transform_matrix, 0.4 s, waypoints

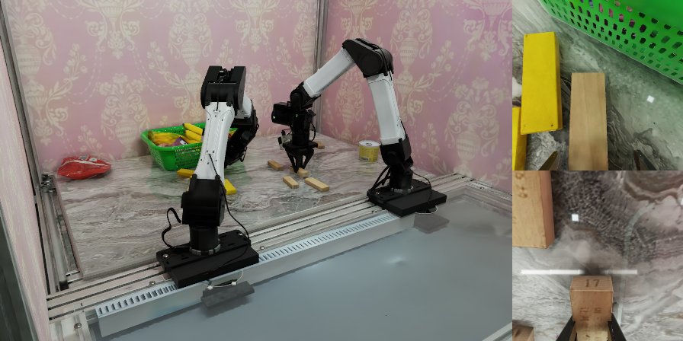R 302 -167 23, 2 0 -100, -1 -100 -1, 24. L 446 71 26, 57 33 -75, 52 -86 1, 52. Camera -706 584 492, 81 -47 -36, -50 -86 -1
right matrix: 1.000 -0.010 0.018 0.302 -0.010 -1.000 0.005 -0.167 0.018 -0.005 -1.000 0.023; gripper: 0.024
left matrix: 0.639 0.518 0.569 0.446 0.397 -0.855 0.334 0.071 0.659 0.013 -0.752 0.026; gripper: 0.052

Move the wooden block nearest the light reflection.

right matrix: 1.000 -0.009 0.006 0.301 -0.009 -1.000 -0.001 -0.167 0.006 0.001 -1.000 0.018; gripper: 0.044
left matrix: 0.655 0.521 0.547 0.443 0.400 -0.854 0.333 0.074 0.641 0.001 -0.768 0.016; gripper: 0.016
